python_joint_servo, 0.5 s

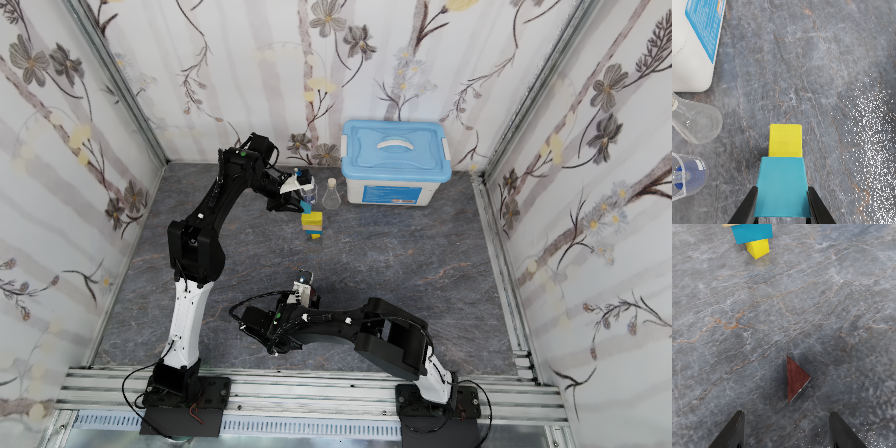R joints 73 118 79 -44 50 85, 232 37 69, 75 -15 -65, -24 -97 -5, 50. L joints -14 141 139 -74 44 69, 474 64 156, -1 -70 -72, -100 0 1, 29. Camera -112 -39 974, 54 0 -84, 3 -100 2
right.servo_j([1.279, 2.057, 1.377, -0.769, 0.867, 1.487])
right.gripper.move(0.050)
left.servo_j([-0.246, 2.458, 2.429, -1.294, 0.774, 1.202])
left.gripper.move(0.029)

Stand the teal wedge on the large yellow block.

right.servo_j([1.282, 2.068, 1.381, -0.820, 0.868, 1.477])
right.gripper.move(0.051)
left.gripper.move(0.018)
